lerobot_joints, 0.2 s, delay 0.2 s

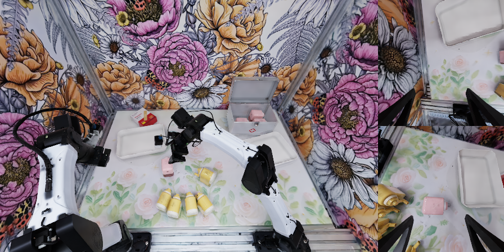R joints 45 135 129 -59 -29 -52, 325 142 153, -8 60 -80, 97 21 6, 93. L joints 25 77 77 -70 0 30, 261 427 219, 31 14 -94, -6 -98 -17, 93. Camera -62 58 798, 65 -1 -76, -1 -100 0
{"right_j1.pos": 45.3, "right_j2.pos": 135.1, "right_j3.pos": 129.0, "right_j4.pos": -59.1, "right_j5.pos": -28.9, "right_j6.pos": -52.2, "right_grip.pos": 100, "left_j1.pos": 25.3, "left_j2.pos": 77.0, "left_j3.pos": 76.8, "left_j4.pos": -69.6, "left_j5.pos": 0.2, "left_j6.pos": 30.3, "left_grip.pos": 100}

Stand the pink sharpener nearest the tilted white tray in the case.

{"right_j1.pos": 45.8, "right_j2.pos": 137.5, "right_j3.pos": 127.1, "right_j4.pos": -58.2, "right_j5.pos": -28.5, "right_j6.pos": -51.3, "right_grip.pos": 100, "left_j1.pos": 25.3, "left_j2.pos": 77.0, "left_j3.pos": 76.8, "left_j4.pos": -69.6, "left_j5.pos": 0.2, "left_j6.pos": 30.3, "left_grip.pos": 100}
